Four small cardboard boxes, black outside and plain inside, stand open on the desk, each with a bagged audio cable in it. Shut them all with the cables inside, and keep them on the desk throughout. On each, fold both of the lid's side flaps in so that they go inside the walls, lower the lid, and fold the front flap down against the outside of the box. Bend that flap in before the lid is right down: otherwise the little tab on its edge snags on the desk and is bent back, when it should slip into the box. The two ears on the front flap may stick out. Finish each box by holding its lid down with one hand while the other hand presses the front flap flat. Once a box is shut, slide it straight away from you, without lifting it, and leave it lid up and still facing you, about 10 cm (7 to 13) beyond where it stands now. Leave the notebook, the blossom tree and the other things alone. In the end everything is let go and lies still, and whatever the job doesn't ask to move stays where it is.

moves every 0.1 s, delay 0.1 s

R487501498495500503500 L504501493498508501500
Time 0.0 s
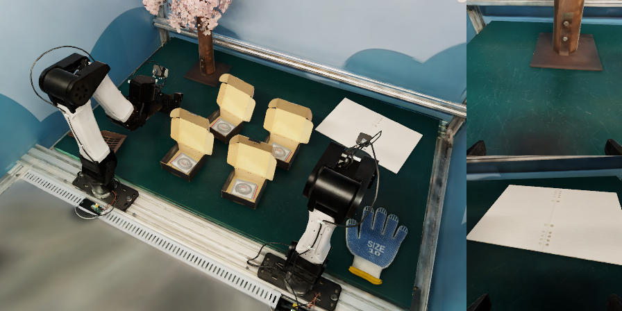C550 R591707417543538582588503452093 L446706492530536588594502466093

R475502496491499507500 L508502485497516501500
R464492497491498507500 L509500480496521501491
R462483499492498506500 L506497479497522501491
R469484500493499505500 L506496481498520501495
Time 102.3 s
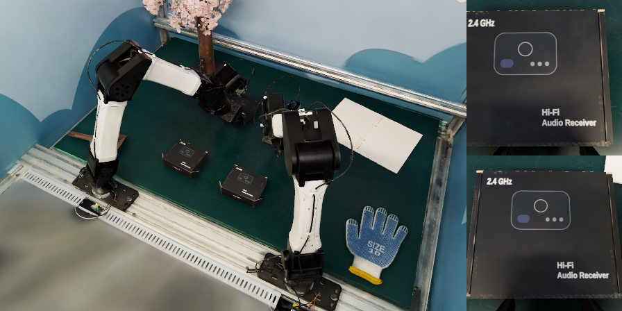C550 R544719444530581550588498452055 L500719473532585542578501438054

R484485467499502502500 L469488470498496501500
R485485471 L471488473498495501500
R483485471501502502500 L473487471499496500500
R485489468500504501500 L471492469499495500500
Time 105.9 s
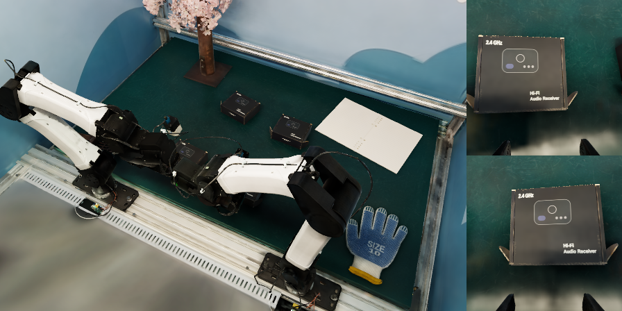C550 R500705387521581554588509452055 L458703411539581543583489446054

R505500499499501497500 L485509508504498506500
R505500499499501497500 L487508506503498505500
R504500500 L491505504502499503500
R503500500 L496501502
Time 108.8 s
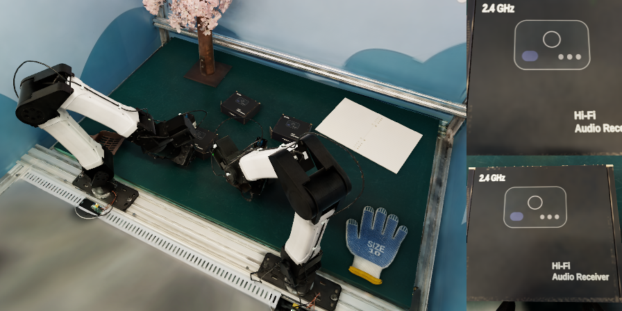C550 R517720409525581553589502454055 L463722435528583548588499452054

R494482486503501499505 L498476491504498497506
R493471482507501497505 L494465489508497496506
R491455482515501493515 L494454487515498493516
R493446483520501491513 L492447490520497491513
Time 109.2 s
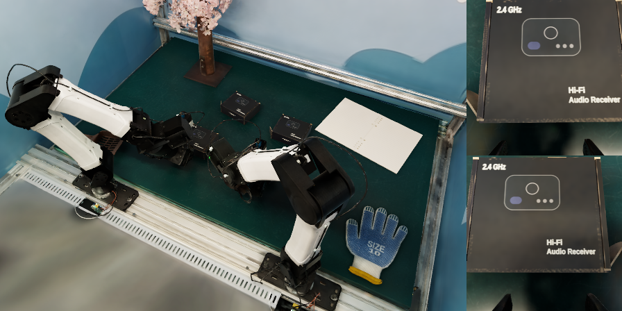C550 R515715404528578556589500455065 L461715431531579553587499451065

R494446484522501489519 L493446490523498490519
R496448484522501488513 L493446491523497490513
R495457487518500490515 L498454490519499491515
R492464490515499493508 L503461489514500492509
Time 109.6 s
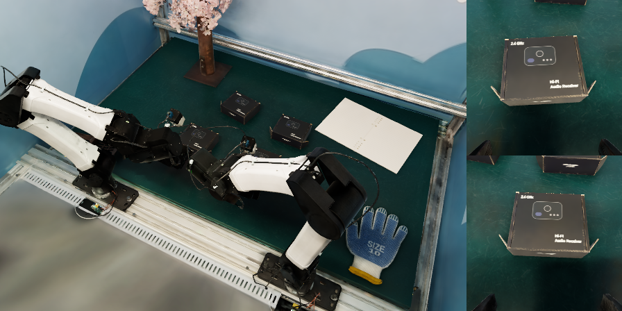C550 R509700399534562571591498459087 L460701425540563566584502446087

R496476495510500497504 L503473495509499494505
R500485498507501499500 L503482500505498495500
R503492499504502501500 L502489503502497497500
R502494499 L503492501501498497500
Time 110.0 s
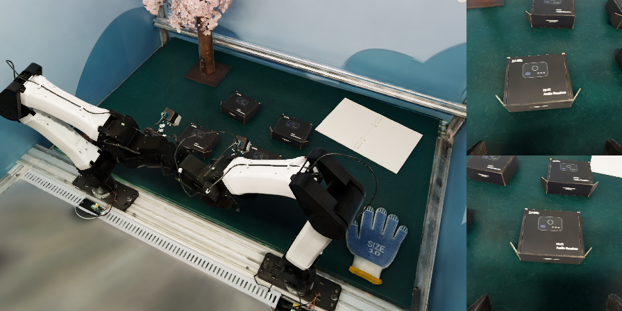C550 R508695398536556575591497459091 L460697423543557570584503446092

R500495500 L504492500500499497500
R499495500 L505492500500499497500
R499495500 L505493500
R499496500 L504496499
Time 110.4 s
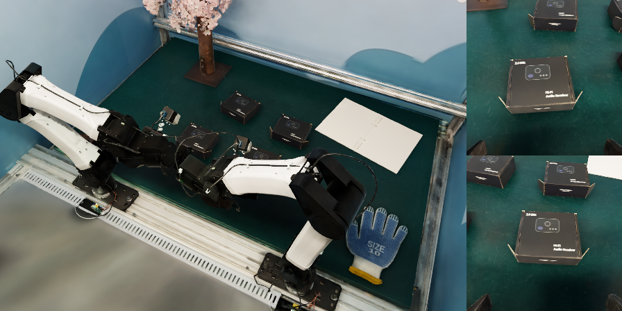C550 R509695398536555575591498458091 L461695423543556571585501447092

R499497500 L502499500
hold
hold
hold
